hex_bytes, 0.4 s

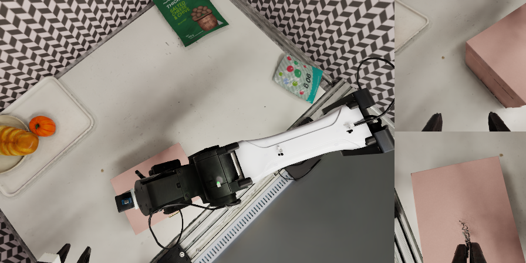R -92 545 -39, -51 85 -16, -30 -1 95, 2. L -280 556 -182, 11 62 78, 99 0 -13, 43. Camera 752, 1 98 19, 100 -1 0

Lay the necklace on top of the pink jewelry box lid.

6AD8299298007F8800FFF800800800800800800824
